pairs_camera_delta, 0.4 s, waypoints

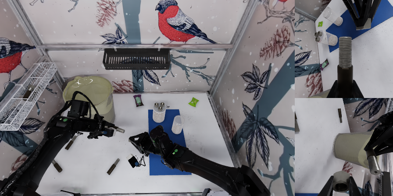R -71 208 733, -81 -4 58, -31 -81 -50, 26. L -177 145 744, 67 22 71, -25 97 -6, 21. Camera 894, 0 -67 -75

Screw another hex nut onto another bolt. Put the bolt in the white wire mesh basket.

R: position x=-14 y=-41 z=-35 rotation rx=+8.4 ry=-7.6 rz=+6.4 grip=-26 | L: position x=+1 y=-4 z=-2 rotation rx=+1.3 ry=+0.5 rz=-0.2 grip=-21
